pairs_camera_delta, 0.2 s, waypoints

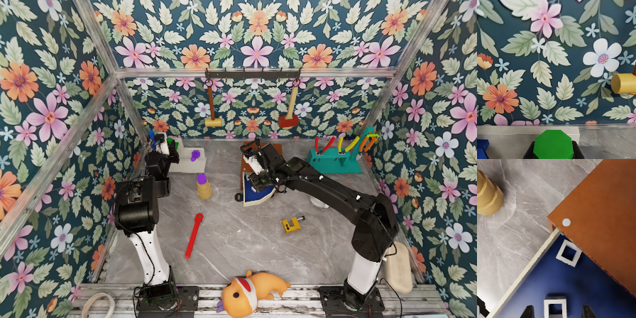R 64 80 863, -34 18 92, 79 -48 39, 33. L -297 -71 980, 5 -76 65, 100 3 -4, 22. Camera 889, -1 -64 -77

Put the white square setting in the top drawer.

R: grip=-1 | L: position x=+0 y=-3 z=+2 rotation rx=-0.1 ry=+0.1 rz=-0.2 grip=-22
